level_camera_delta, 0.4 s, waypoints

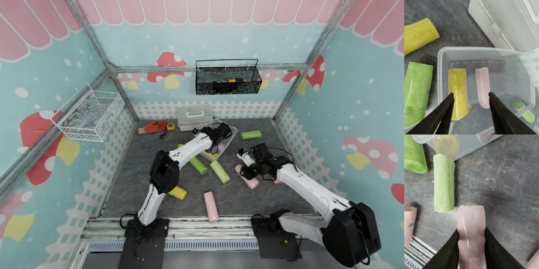R 229 702 299, -30 92 25, 85 13 52, 37. L 31 669 467, -16 83 53, 58 -36 73, 59. Camera 797, 0 78 62, 100 0 0

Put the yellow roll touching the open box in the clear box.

R493447555508483490487 L461480486500530500507
